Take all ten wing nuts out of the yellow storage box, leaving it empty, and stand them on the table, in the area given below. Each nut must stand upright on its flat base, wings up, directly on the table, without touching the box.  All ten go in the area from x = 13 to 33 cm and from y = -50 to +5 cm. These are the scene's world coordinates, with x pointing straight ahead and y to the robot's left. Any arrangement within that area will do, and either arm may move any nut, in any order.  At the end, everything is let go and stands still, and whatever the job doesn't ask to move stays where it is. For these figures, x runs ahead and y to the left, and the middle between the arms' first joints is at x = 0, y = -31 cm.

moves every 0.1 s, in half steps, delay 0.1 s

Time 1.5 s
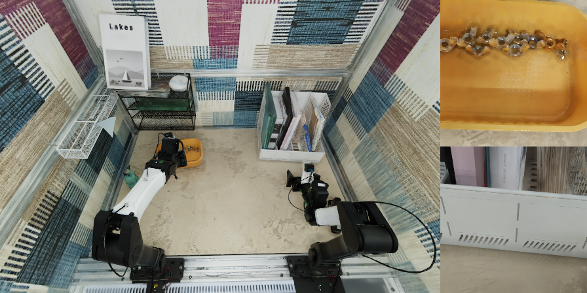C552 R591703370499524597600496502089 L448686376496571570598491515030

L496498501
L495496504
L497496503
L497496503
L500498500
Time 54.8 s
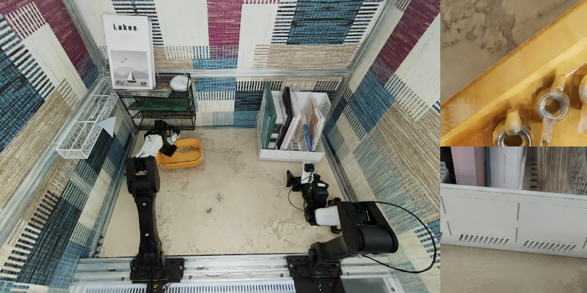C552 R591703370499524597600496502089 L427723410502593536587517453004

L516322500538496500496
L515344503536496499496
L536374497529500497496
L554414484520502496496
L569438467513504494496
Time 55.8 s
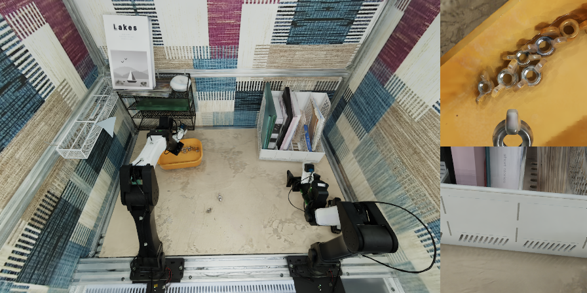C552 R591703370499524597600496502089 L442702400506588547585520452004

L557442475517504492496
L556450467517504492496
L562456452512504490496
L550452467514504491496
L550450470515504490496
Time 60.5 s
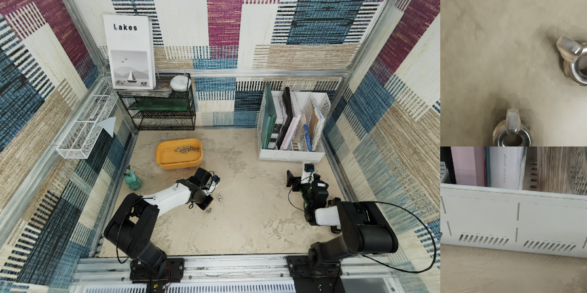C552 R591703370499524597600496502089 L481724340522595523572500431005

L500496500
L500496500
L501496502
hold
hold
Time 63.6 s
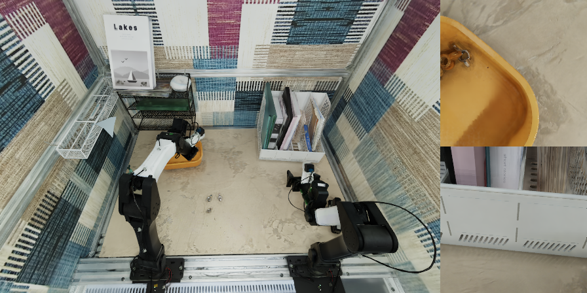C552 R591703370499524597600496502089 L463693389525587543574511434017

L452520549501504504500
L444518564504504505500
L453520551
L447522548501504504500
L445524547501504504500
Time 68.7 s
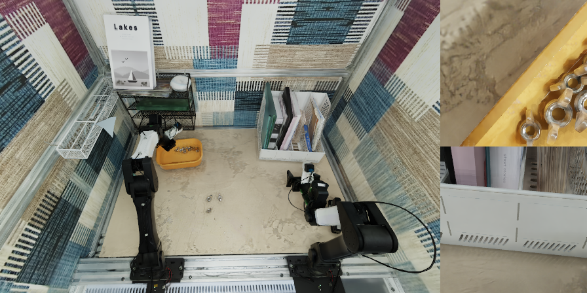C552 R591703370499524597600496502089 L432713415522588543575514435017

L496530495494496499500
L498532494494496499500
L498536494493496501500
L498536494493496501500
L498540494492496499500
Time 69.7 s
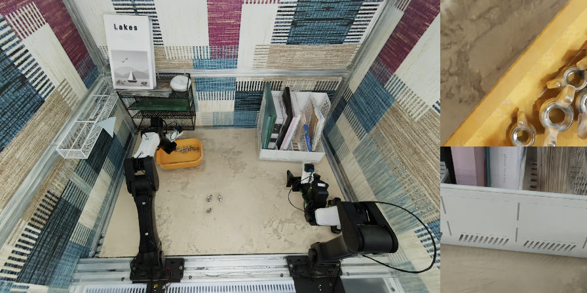C552 R591703370499524597600496502089 L432718414522589540575511435017

L497538493493496501500
L498540491492498499500
L498540491492498499500
L499534493493498501500
L498524494
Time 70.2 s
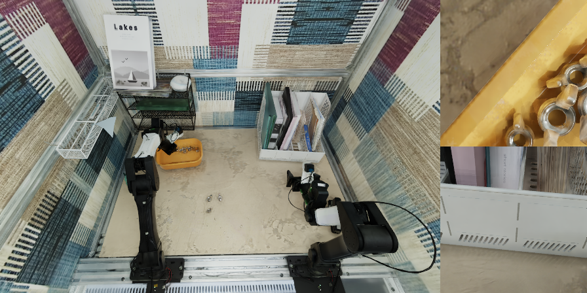C552 R591703370499524597600496502089 L432722413522590538575509434017

L498516494
L498514494
L497514497
L499514496
L496514495
L496514495
L497512497
L497510497
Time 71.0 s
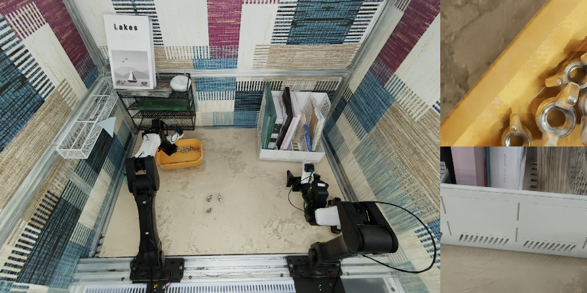C552 R591703370499524597600496502089 L432723413522590537575508434017

L499506498
hold
hold
L500496503
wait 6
L500498500502500499483
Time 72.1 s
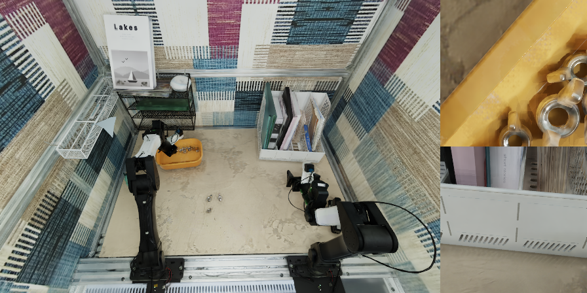C552 R591703370499524597600496502089 L432724413521591536576508435017

L500498500502500499483
hold
hold
hold
hold
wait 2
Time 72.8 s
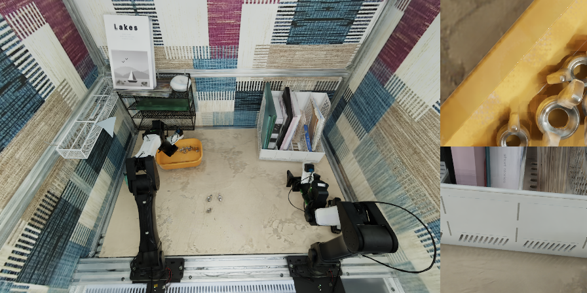C552 R591703370499524597600496502089 L432724413522591536576508435003

hold
hold
L498482501503500500497
L500466503506500501497
L500436500511500501497
L499406496517498502497
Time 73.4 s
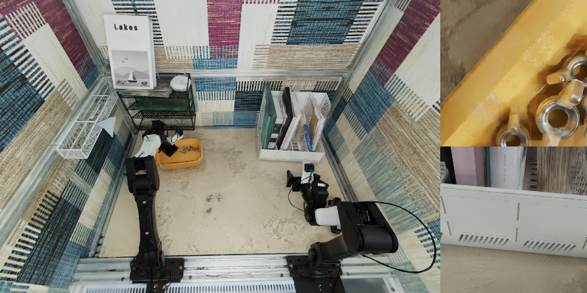C552 R591703370499524597600496502089 L432724413522591536576508435003

L505364491525496503497
L508328494535496502497
L505354503532496502497
L527370489528500500497
L550394467520502499497
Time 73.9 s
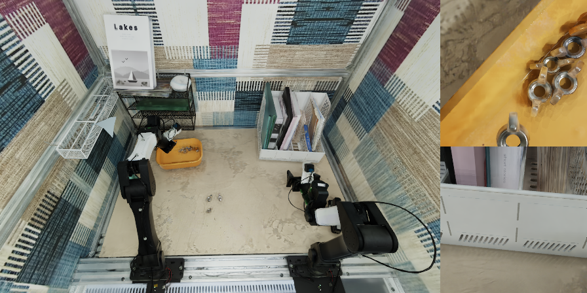C552 R591703370499524597600496502089 L433705409521586547577515438003

L568420445512504498497
L571420445514506499497
L562422450517504499497
L534438472516500500497
L530448470514500499497
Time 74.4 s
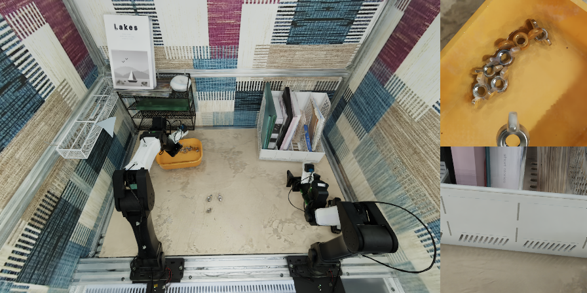C552 R591703370499524597600496502089 L445696396524584548575515435003

L534456462514500499497
L546460442512502498497
L538452464513502500497
L533450468516502497497
L530460460514502499497
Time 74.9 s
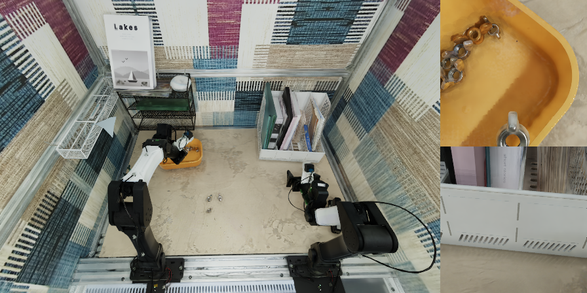C552 R591703370499524597600496502089 L453693385527583549573515434003

L536474437510502497497
L531468459512502498497
L531468462513502497497
L526474459513502497497
L529484438510502497497
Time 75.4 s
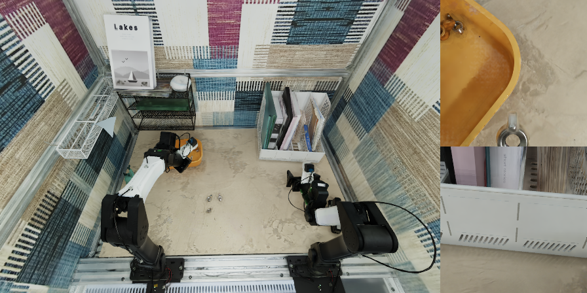C552 R591703370499524597600496502089 L459693373530582549572514432003

L524478457512502498497
L523478461513502497497
L520484458515500496497
L523496440512502496497
L520488461510502497497
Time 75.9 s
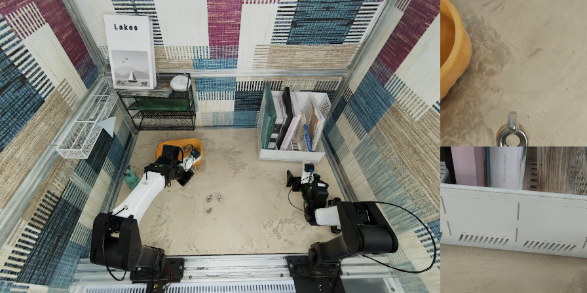C552 R591703370499524597600496502089 L463696359532582548571513430003

L516490466512502496497
L515500465510500497497
L517514442507502497497
L514500463509502498497
L510504471507500497497
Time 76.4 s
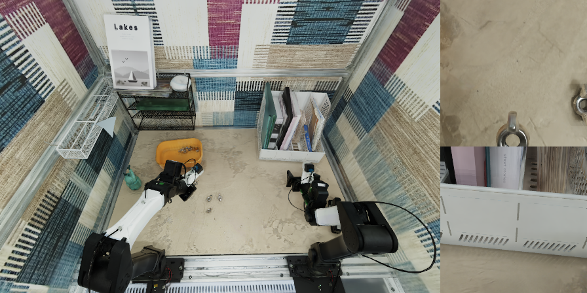C552 R591703370499524597600496502089 L467702346535582546569511428003

L509514470506500498497
L511532453502502499497
L508516468
L505518478502500499497
L504524479500500500497
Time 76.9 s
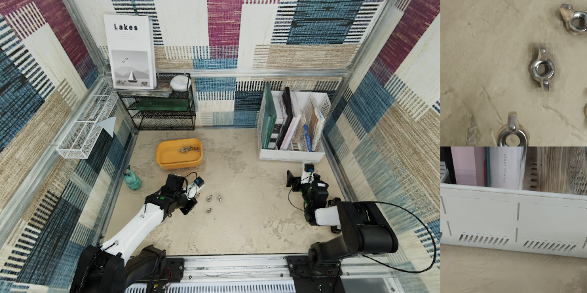C552 R591703370499524597600496502089 L468710335536583542567508426003

L505538468496502501497
L503538472493502503497
L501528486495500504497
L502520496498500504497
L500520497498500504497
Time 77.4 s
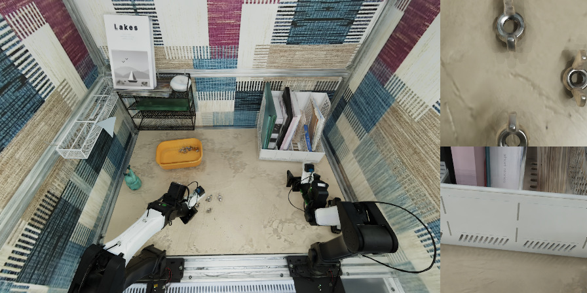C552 R591703370499524597600496502089 L468719327535587534566503425003

L501512502498500504497
L501508504498500504497
L502506506498500504497
L501508504497500503497
L501508504497500503497
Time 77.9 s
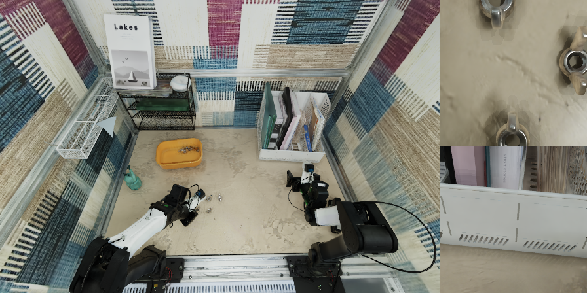C552 R591703370499524597600496502089 L467723325533589530566500425003

L501508504497500503497
L501508504497502503497
L501504504
L501498507
L502496506
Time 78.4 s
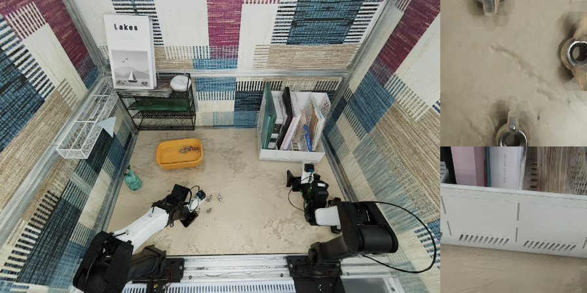C552 R591703370499524597600496502089 L467725324532591527566499425003

L502496506
L502496506
L502496506
L502496506
L502496506
L502496506
L501496504
L501496504
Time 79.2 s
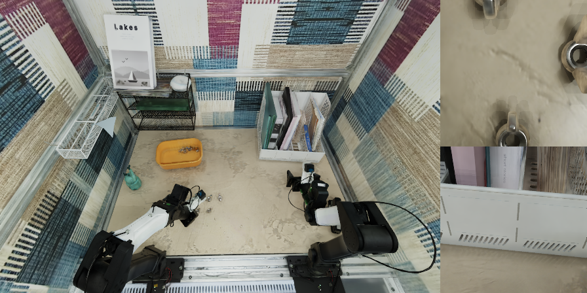C552 R591703370499524597600496502089 L467725325532591527565499424003

L500496503
L500496503
L500496503
L500496503
hold
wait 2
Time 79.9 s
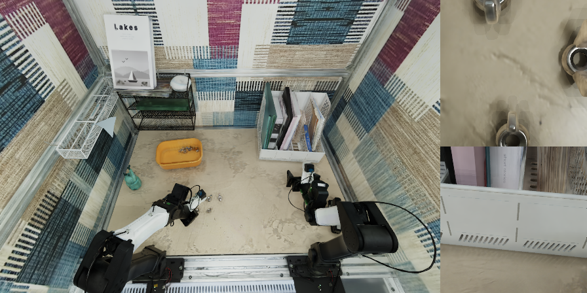C552 R591703370499524597600496502089 L468725325532591527565499424003

hold
L500498500500498500521
L500498500500498500521
L501482502500498500515
L500468503
L502442509
L502424512503498500500
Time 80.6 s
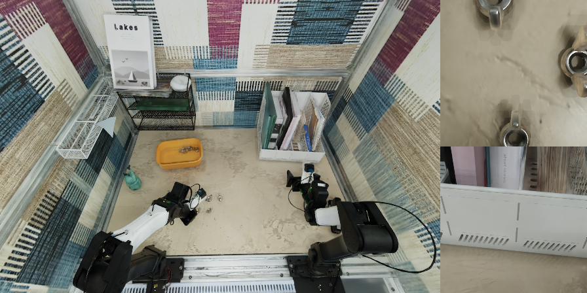C552 R591703370499524597600496502089 L468722326532591527565499424023

L500410528501502502500
L496404542501504504500
L493414565501506504500
L490432577501510507500
L488460574498512507500
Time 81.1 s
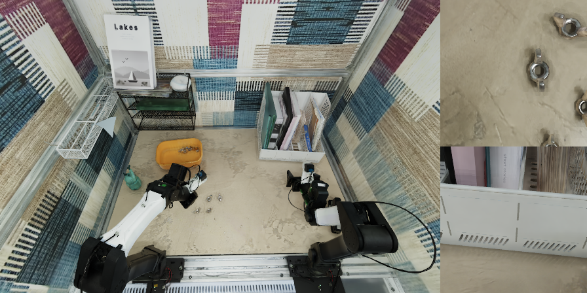C552 R591703370499524597600496502089 L469701339533588534565506424023

L491474569499514506500
L492480563500514503500
L492484566501512502500
L491486572504512502500
L489488576504512502500
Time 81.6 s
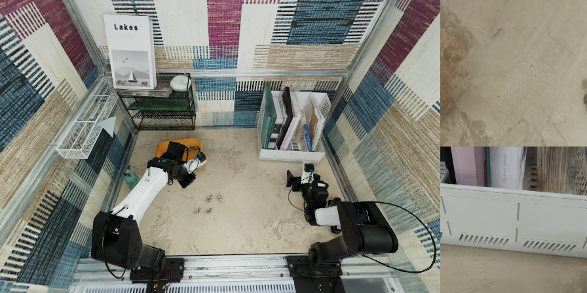C552 R591703370499524597600496502089 L466693356530588535561510421023

L488492577504512502500
L483494578506512501500
L482498576506512501500
L479504576506512501500
L478506577506512501500
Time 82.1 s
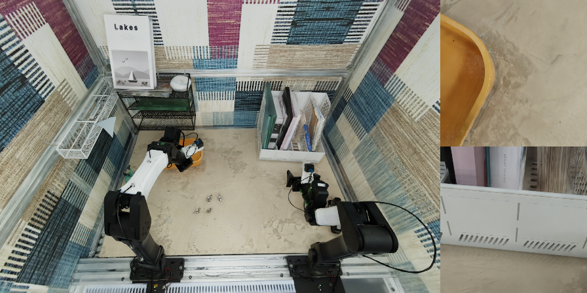C552 R591703370499524597600496502089 L462690374529587539557517420023

L475508577504512502500
L471512575505512503500
L467516573505512503500
L466520569504512502500
L461526570504512502500
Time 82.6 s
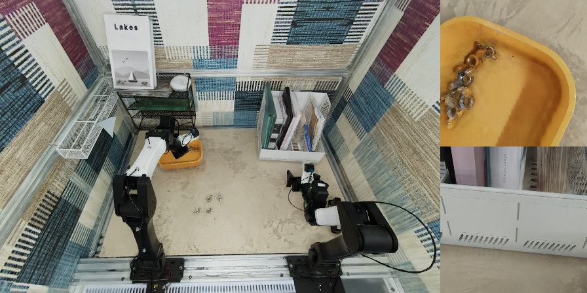C552 R591703370499524597600496502089 L454690391528586543553524419023

L460530568504512502500
L459532567504514502500
L458540562504512502500
L459546557503512500500
L461548547500510500500
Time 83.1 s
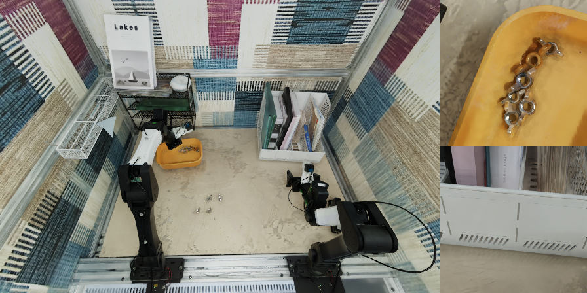C552 R591703370499524597600496502089 L444694406527584547548530418023

L471550537499508498500
L480550526496506498500
L488548517495504497500
L491542515495504494500
L495534509495502494500
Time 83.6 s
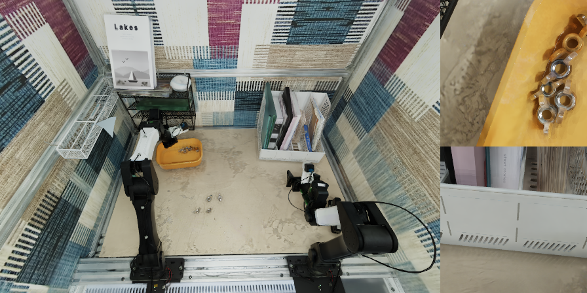C552 R591703370499524597600496502089 L438701413526585547546532417023

L497534505495502494500
L500534503495502494500
L501536502492502493500
L501538502492502493500
L501540502492502493500
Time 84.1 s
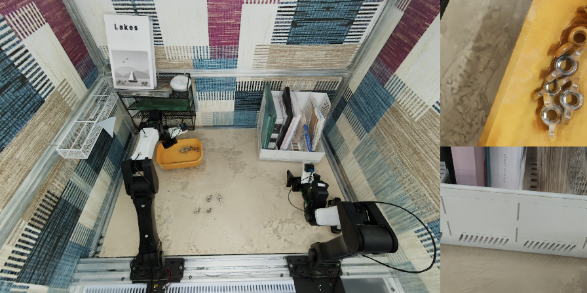C552 R591703370499524597600496502089 L436704415526585546546531417023

L502538499492502493500
L502530499495502494500
L503526497495500494500
L503522497495500494500
L503522497495502494500
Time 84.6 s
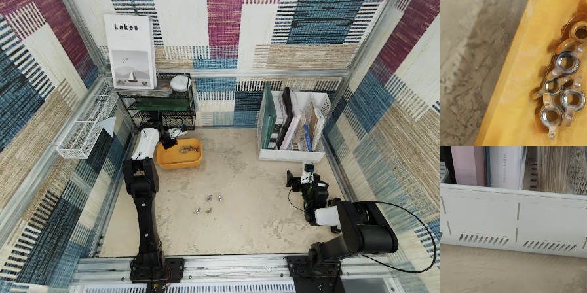C552 R591703370499524597600496502089 L436706415526586544546529416023

L503522497495502494500
L504522499495502494500
L503520497496500495500
L503512497
L502504499
hold
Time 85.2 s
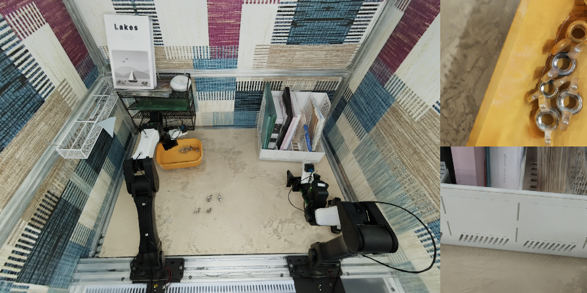C552 R591703370499524597600496502089 L436709415528586543546527415023

hold
hold
hold
hold
hold
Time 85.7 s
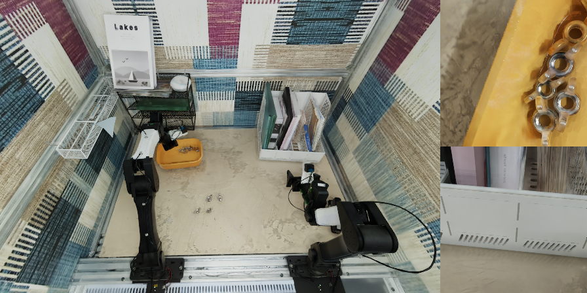C552 R591703370499524597600496502089 L436709415529586542546526415023

hold
hold
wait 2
L502504499496496498500
L502508496491494495500
L502512496489492493500
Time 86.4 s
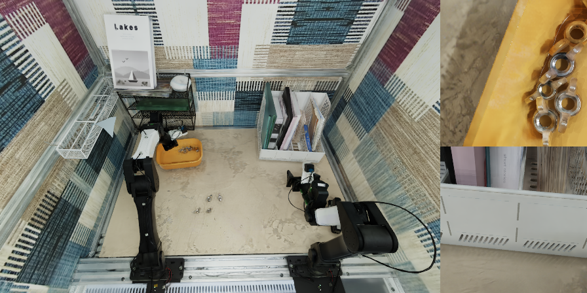C552 R591703370499524597600496502089 L436709415529586542547526416023

L503518495487490493500
L505520493485490491500
L505518493485490491500
L505516496488494494500
L503516495491496495500
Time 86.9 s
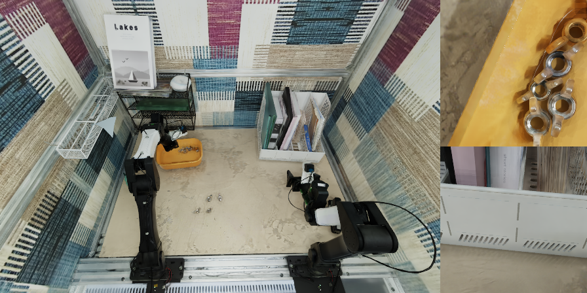C552 R591703370499524597600496502089 L437712414529588538553518417023

L505514496492498496500
L503516495493500498500
L503520495493500498500
L505518496493500498500
L505520496493500498500
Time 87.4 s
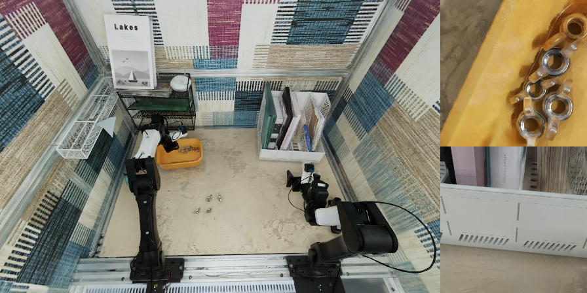C552 R591703370499524597600496502089 L437715414530589536554515417023

L503524495493500498500
L503520497493502498500
L503518497494502499500
L505520496493502498500
L503518495
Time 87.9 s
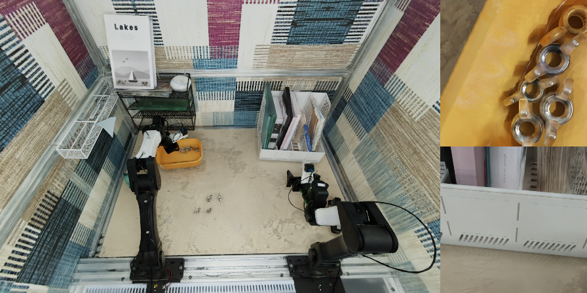C552 R591703370499524597600496502089 L437718413530589533555513417023

L503518495
L503518495494502499500
L503520495494502499500
L503526495493502498500
L503528495493502498500
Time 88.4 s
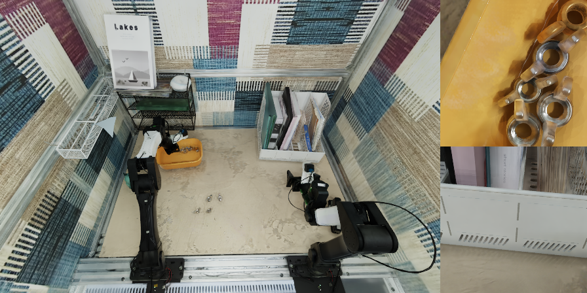C552 R591703370499524597600496502089 L437720413530590532555511417023

L503526495493502498500
L503516495
L503508497
L503504497
L503504497
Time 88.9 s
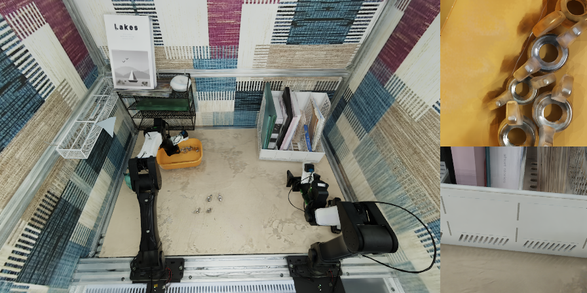C552 R591703370499524597600496502089 L437723412531590530555509417023

L503504497
L503504497
hold
hold
hold
hold
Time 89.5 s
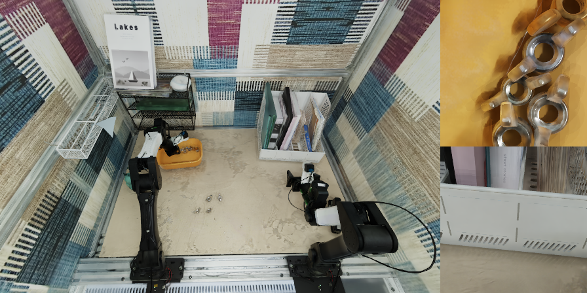C552 R591703370499524597600496502089 L437724412531591529555508417023

hold
hold
L500500500501500502477
L500500500501500502477
L500500500500500500492
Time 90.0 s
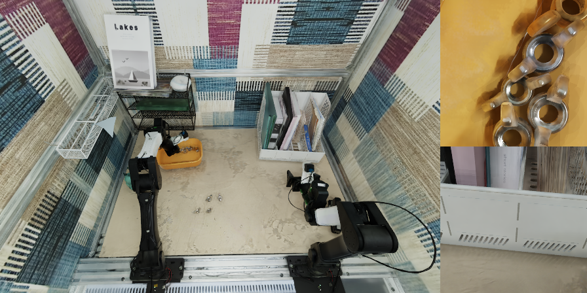C552 R591703370499524597600496502089 L437724412532590529554508416006

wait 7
L498486501503500503496
L498472504507500502496
L498442504513500503496
L500410503518500503496
L502366499527498504496
